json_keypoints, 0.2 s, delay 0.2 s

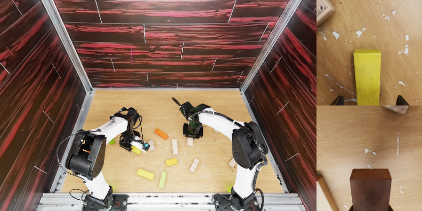R 309 -122 67, 0 0 -100, -16 -99 0, 29. L 269 202 43, -5 -6 -100, -88 47 2, 53. Camera -109 62 881, 62 0 -78, 0 -100 0
{"right": {"points": [309.9, -121.9, 187.0, 313.1, -97.8, 67.0, 305.5, -146.1, 67.0]}, "left": {"points": [275.1, 209.4, 162.6, 236.5, 219.1, 43.7, 301.2, 185.0, 42.4]}}

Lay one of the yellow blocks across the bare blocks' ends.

{"right": {"points": [281.8, -98.4, 149.8, 281.1, -79.5, 29.7, 281.3, -117.8, 29.8]}, "left": {"points": [274.4, 208.0, 135.2, 237.9, 216.4, 15.6, 302.4, 183.6, 15.5]}}
